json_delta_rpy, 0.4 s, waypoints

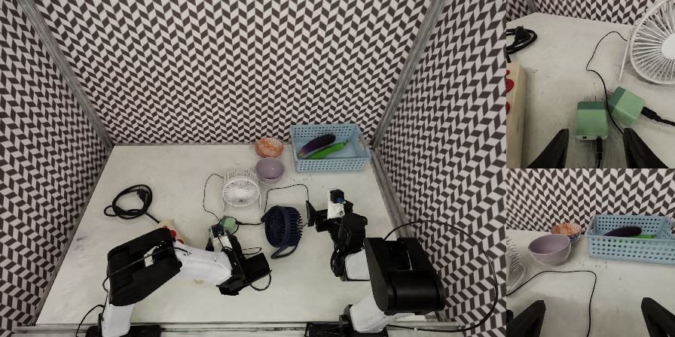R 367 -271 118, 96 20 -20, 20 -98 0, 95. L 274 62 51, 86 34 -38, 37 -93 1, 54. Camera -115 -55 875, 64 1 -77, 0 -100 -1

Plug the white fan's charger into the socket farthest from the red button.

{"right": {"position": {"x": 0.0, "y": 0.0, "z": 0.1}}, "left": {"position": {"x": 15.9, "y": 5.6, "z": -26.1}, "rotation": {"roll": -0.2, "pitch": 2.5, "yaw": -0.2}, "grip": 0.56}}
